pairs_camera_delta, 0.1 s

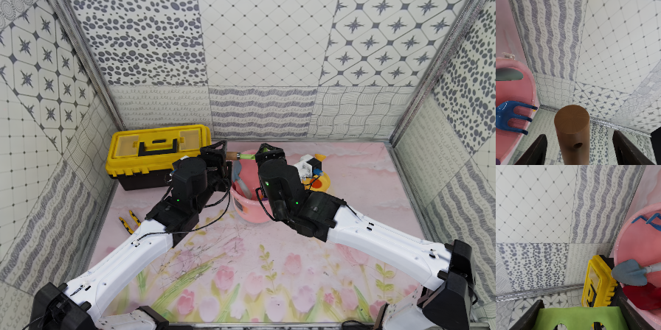R 48 -17 720, -15 -57 80, 16 79 59, 72. L -60 -27 752, 35 -60 72, -13 -79 -60, 67. Camera 889, 0 -63 -78

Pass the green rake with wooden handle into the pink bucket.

R: position x=+2 y=-1 z=-2 rotation rx=+0.3 ry=-0.2 rz=+0.6 grip=-40 | L: position x=-12 y=+25 z=-10 rotation rx=-2.4 ry=-1.9 rz=+0.8 grip=+1
